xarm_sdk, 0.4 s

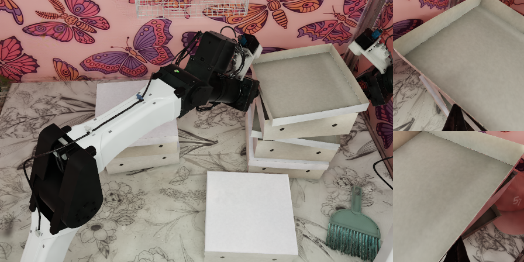R 455 -352 249, 41 60 -68, 76 -64 -11, 0. L 443 -136 244, 45 -71 -55, -69 -66 28, 0. Camera -117 1 803, 62 -1 -78, 0 -100 1
right.set_servo_cartesian([455.4, -351.9, 249.2, -170.7, -46.3, 43.0])
right.set_gripper_position(0)
left.set_servo_cartesian([443.2, -135.7, 243.7, 152.6, -51.8, -24.3])
left.set_gripper_position(0)

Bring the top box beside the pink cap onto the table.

right.set_servo_cartesian([399.7, -259.0, 272.5, -167.4, -48.1, 48.7])
left.set_servo_cartesian([378.8, -66.2, 274.3, 153.8, -52.8, -26.1])
